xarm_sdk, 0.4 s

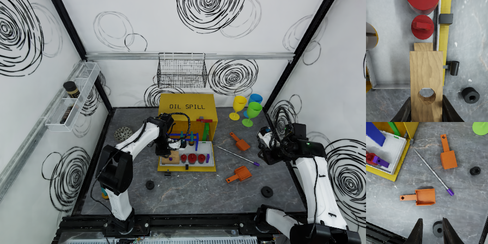R 244 -313 229, 43 17 -89, 36 -93 0, 28. L 312 137 122, 0 -13 -99, -100 1 0, 36. Camera -119 63 901, 64 -2 -77, -1 -100 1
right.set_servo_cartesian([244.0, -312.5, 228.9, -179.8, -27.5, 20.9])
right.set_gripper_position(258)
left.set_servo_cartesian([311.6, 137.1, 122.0, 180.0, -7.6, -90.5])
left.set_gripper_position(339)

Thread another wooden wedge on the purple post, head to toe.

right.set_servo_cartesian([244.1, -312.7, 228.6, -179.8, -27.5, 20.9])
right.set_gripper_position(262)
left.set_servo_cartesian([318.2, 132.1, 118.1, 180.6, -10.7, -90.9])
left.set_gripper_position(223)
